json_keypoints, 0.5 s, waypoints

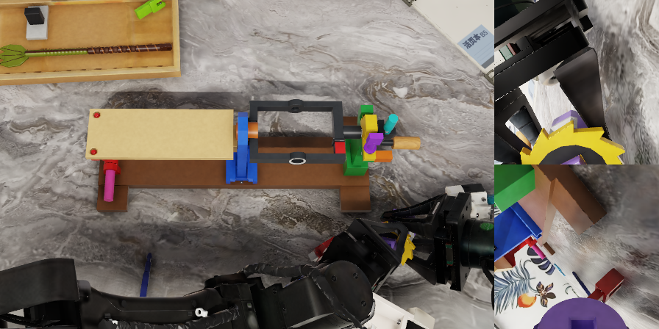R 208 -206 67, 26 84 -48, -65 -21 -73, 40. L 180 -189 87, 53 -72 -45, -41 25 -88, 63. Camera -4 -6 834, 36 -2 -93, 1 -100 3
{"right": {"points": [177.1, -306.3, 124.8, 227.5, -199.2, 88.9, 188.4, -212.0, 45.5]}, "left": {"points": [116.6, -102.8, 140.7, 163.6, -178.9, 50.6, 197.2, -199.2, 123.2]}}

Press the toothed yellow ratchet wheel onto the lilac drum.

{"right": {"points": [180.1, -307.4, 124.6, 217.9, -205.8, 72.1, 205.0, -210.5, 57.6]}, "left": {"points": [113.2, -98.1, 144.1, 169.1, -178.3, 71.5, 186.4, -188.6, 108.2]}}
